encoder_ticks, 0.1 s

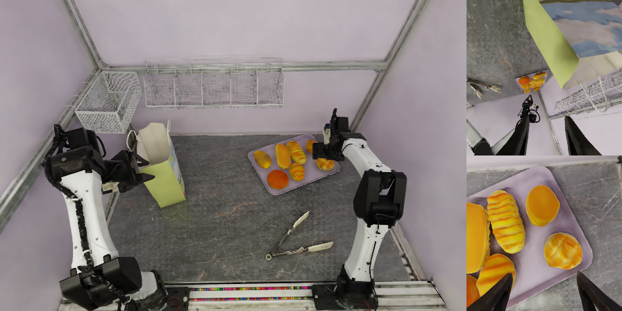R joints -4 119 101 -43 0 0, 516 -343 112, 48 -5 -87, -8 -100 1, 78. L joints 23 80 98 -84 39 -95, 293 314 318, 52 -46 -72, 84 41 35, 44. Camera -121 57 881, 64 -1 -77, -2 -100 0
2000,3401,3195,1559,2052,2046,78,2305,2963,3167,1091,2489,972,44

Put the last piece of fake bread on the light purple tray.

2001,3372,3180,1567,2055,2045,78,2315,2954,3157,1111,2487,985,44
